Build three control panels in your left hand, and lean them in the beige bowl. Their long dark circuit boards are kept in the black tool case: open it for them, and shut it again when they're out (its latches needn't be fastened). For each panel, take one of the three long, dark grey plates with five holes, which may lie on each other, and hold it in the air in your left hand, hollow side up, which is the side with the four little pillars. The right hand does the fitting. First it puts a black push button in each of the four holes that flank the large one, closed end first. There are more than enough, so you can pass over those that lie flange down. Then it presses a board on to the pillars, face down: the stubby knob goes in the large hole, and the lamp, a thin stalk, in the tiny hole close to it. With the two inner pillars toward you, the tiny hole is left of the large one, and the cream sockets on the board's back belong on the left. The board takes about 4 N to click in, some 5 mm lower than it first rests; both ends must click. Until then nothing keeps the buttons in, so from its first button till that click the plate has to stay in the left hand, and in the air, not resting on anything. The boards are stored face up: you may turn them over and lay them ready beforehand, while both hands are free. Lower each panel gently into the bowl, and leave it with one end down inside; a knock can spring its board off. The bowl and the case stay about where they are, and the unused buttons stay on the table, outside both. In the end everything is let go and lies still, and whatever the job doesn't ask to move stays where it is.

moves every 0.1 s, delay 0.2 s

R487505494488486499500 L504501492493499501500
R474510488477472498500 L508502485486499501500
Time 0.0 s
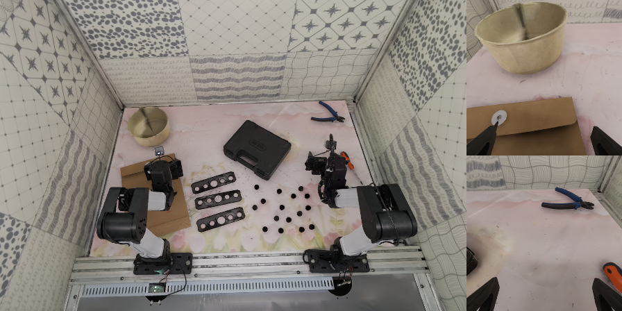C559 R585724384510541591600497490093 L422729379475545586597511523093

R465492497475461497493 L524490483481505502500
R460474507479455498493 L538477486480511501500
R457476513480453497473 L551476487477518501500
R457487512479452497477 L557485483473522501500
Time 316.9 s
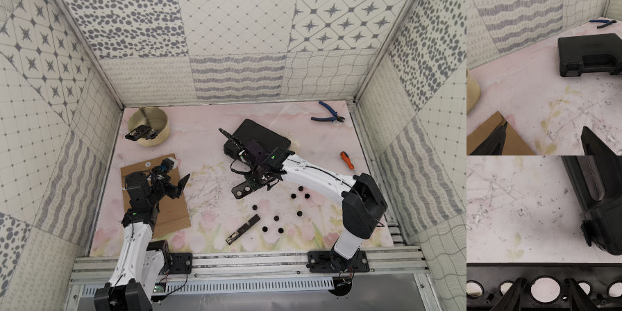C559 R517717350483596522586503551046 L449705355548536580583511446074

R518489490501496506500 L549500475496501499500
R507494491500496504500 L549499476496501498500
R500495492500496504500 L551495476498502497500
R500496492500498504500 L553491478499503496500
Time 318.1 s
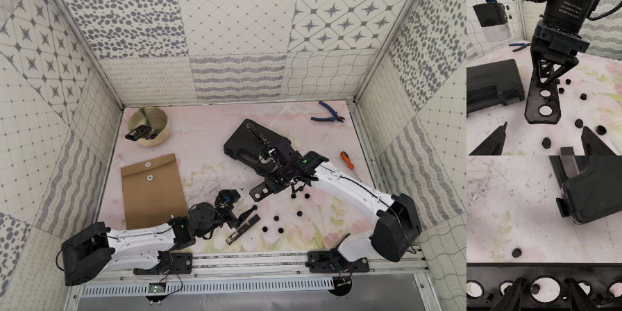C559 R529712346475594523583508556046 L507706328580521556556503417075

L505504505507500493500
L503486504507500491500
L503471503508500489500
L502478502506500492500
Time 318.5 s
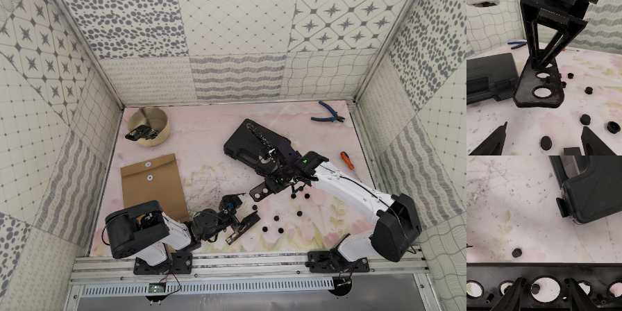C559 R529712346475594523583508556046 L509717329581517556557505418075

L502487501504501496500
L501491501503501498500
L501494501
L501496501
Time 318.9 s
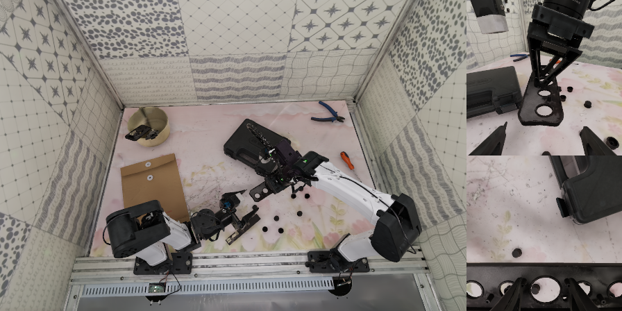C559 R529712346475594523583508556046 L510712330582509557557504418075

L501496500
L501497500
L501498500
L501498501
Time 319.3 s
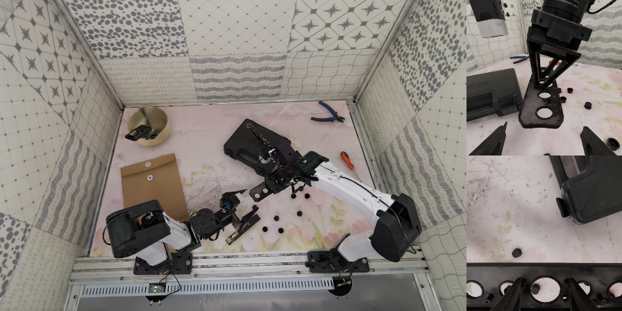C559 R529712346475594523583508556046 L510711330582508557556505418075

L501498501
L501498501
hold
hold
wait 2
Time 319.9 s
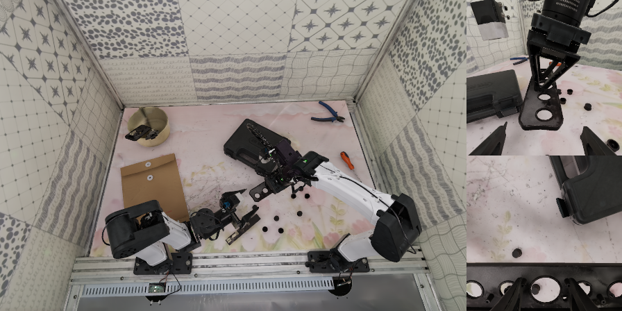C559 R529712346475594523583508556046 L510710330582507557556505417075

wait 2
L500502500
L506502504500501500500
L513502509500503499500
L520505515500502500491
L523506516500501500491
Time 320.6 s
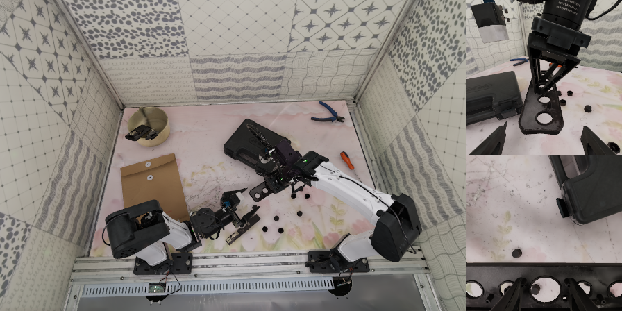C559 R529712346475594523583508556046 L512710331582507556556505417075

L520502512500501499495
L516501510
L508501505
L504503502
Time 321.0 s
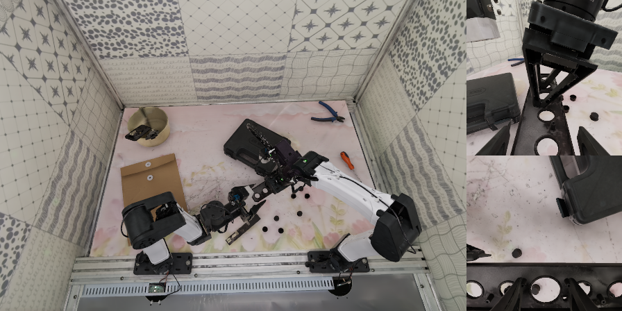C559 R529712346475594523583508556046 L518711336583507556556505417067

L501503499
L500503499
L500503499
L500502499
hold
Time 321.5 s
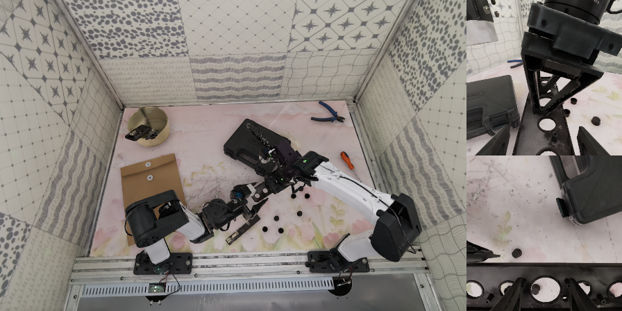C559 R529712346475594523583508556046 L519711337583507556555505417067

hold
hold
hold
L499502499
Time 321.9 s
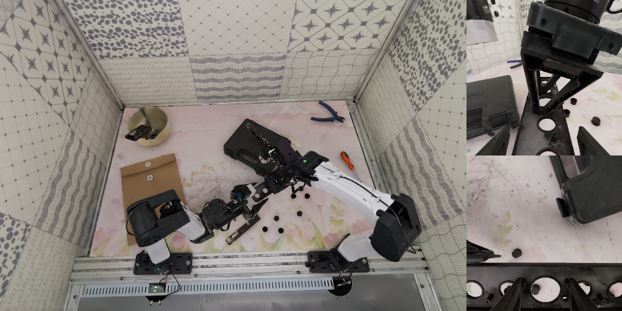C559 R529712346475594523583508556046 L519711337583506556555505417067

L499502500
L499502499500500501460
L499502500500500501460
L499502499500500501476
L499502500500500501477
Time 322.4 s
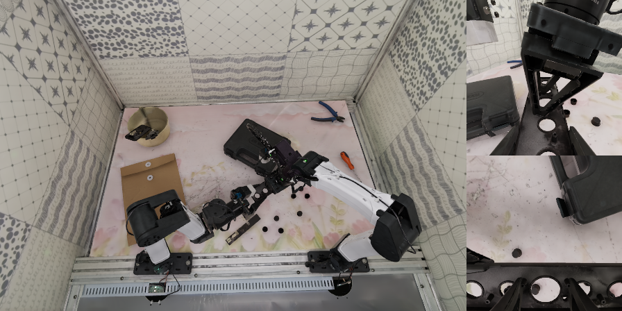C559 R529712346475594523583508556046 L519711337583506556555505417049

L499502500499500501477
R500500500500500500514 L499502500
R500500500500500500510 L499502500
R500500500500500500505
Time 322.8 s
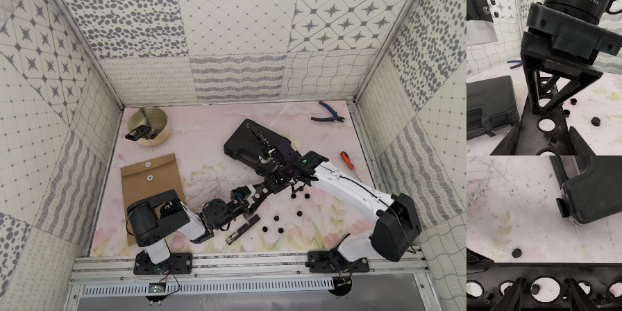C559 R529712346475594523583508556048 L519711337583506556555505417049

hold
hold
L500498500
L500497500
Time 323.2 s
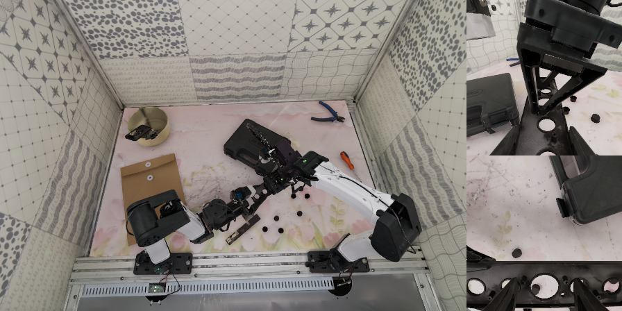C559 R529712346475594523583508556055 L519712337583508555555505417049

L500496500
L500496500
R502487498503500503500 L500497500
R504475495506499506500
R507469495504502505500 L495500509500496499490
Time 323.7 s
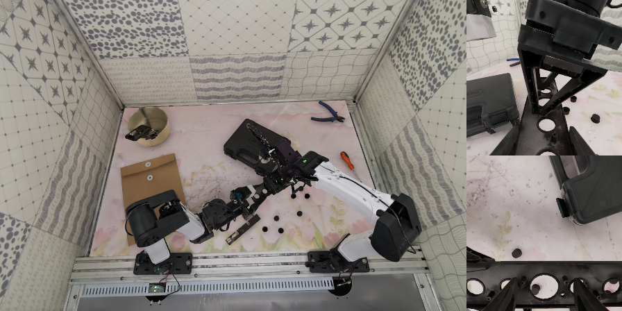C559 R529712346475594523583508556055 L519712337583508555555505417049

R511469494501505504500 L489500518501493499490
R509478487491516503500 L477500534501488499490
R506483480483528504500 L468500545501484499490
R500490471478535505500 L468500542500485500490
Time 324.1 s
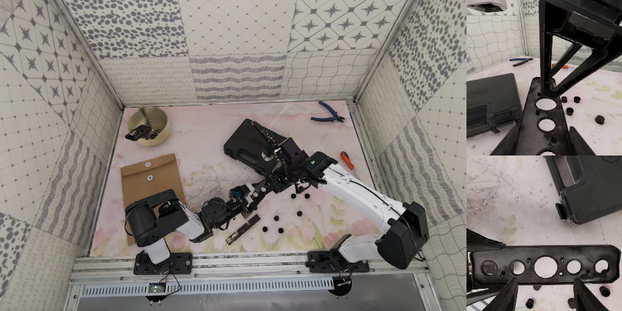C559 R530705346472592527584510554055 L517711340581508558558505419049

R495498466475538506500 L473500532500488500490
R492507463473539506500 L486500516500494500490
R492511464473540505500 L494500507
R491515467474540505500 L499500502
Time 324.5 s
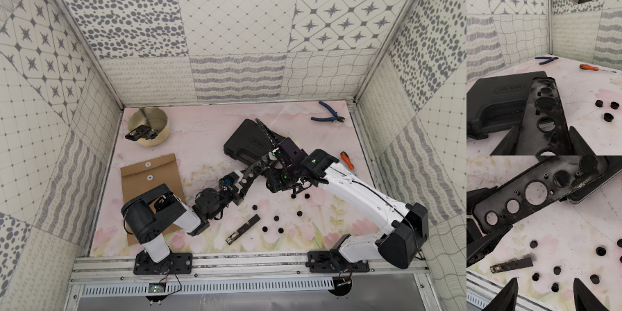C559 R530703339474595519595521524055 L507711353571508570570505429049

R491519467474541504500
R493527468474541503495
R492530470475541502495
R491532473476542502495
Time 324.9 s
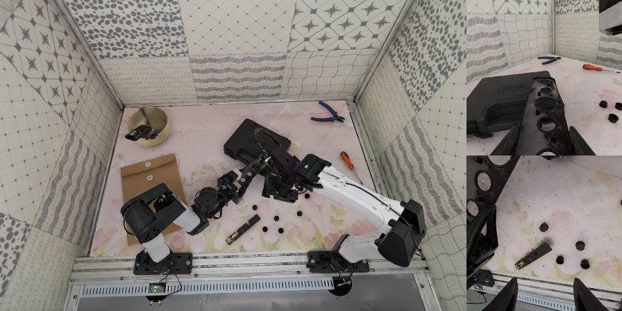C559 R527707330474596506595527483054 L506711354570508571571505430049

R489533475477542502500
R489535476478541502492
R488536477479539502492
R491538479482532501492
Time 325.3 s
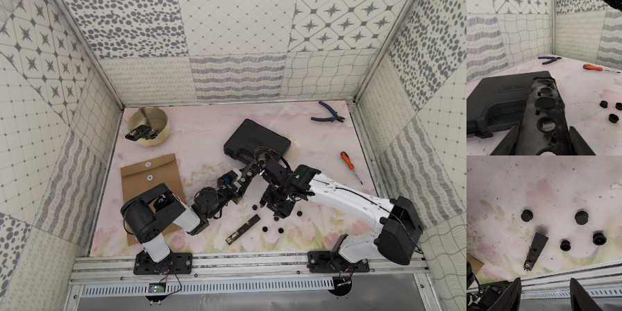C559 R525718321473596494580519443047 L506711354570508571571505430049

R493539482485525500494
R500534486490515498500
R505527489494506497500
R504515493497502498500
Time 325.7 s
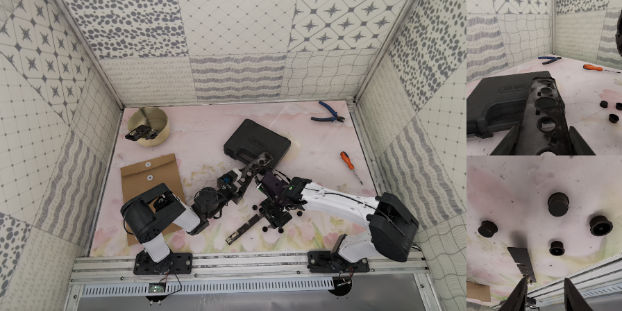C559 R524731315472595486560506420037 L506711354570508571571505430049

R503507495
R502504495
R504503494
R505503494498500498500
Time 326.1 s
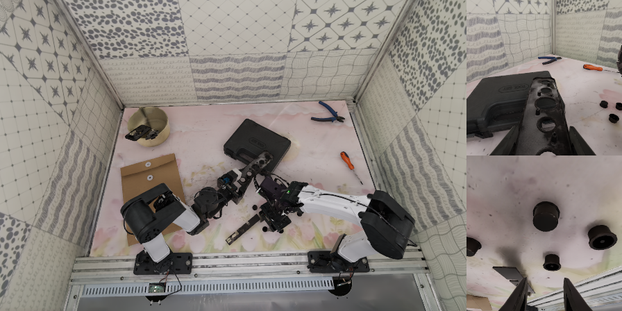C559 R524735314472595485557504418036 L506711354570508571571505430049

R506504493498500497500
R505503494498500498500
R504501495
R503500497
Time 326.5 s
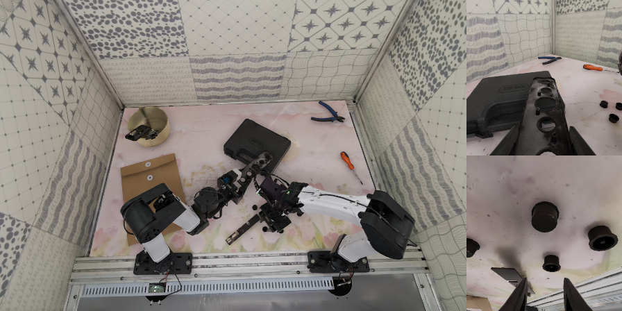C559 R524736313472595485557504418036 L506711354570508571571505430049

R502500499
hold
hold
hold
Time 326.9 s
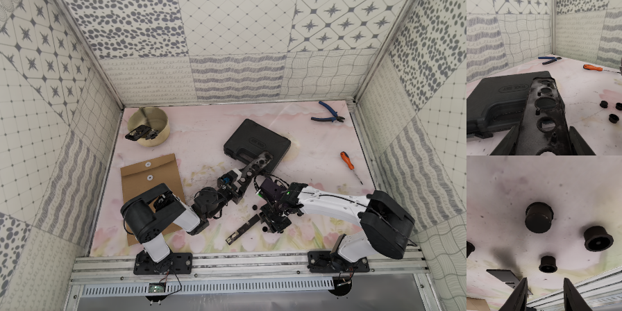C559 R525736313473595484557503418036 L506711354570507571571505430049

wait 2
R499504500499500499500
R499508500
R499513500498500497500
R499517499497499495500
R499514500498499496500
R497508501
R496502503
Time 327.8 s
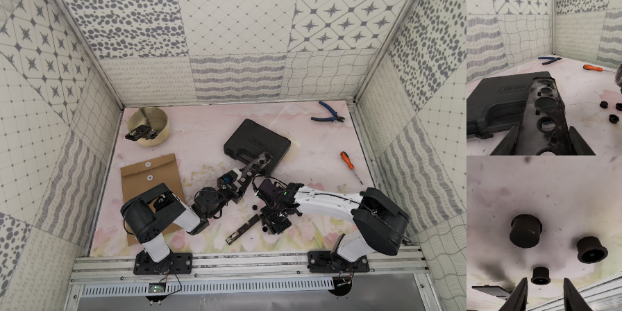C559 R526740311477595480557497418036 L506711354570507571571505430049

R496501503
R496501503
R496502503
R497502502
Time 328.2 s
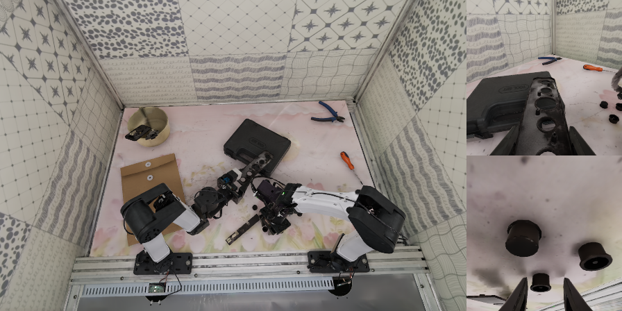C559 R526741311478595480557496418036 L506711354570507571571505430049

R497502502
R498501502500500500495
R499501501500500500495
R499500501500500500492
R499499501500500501492
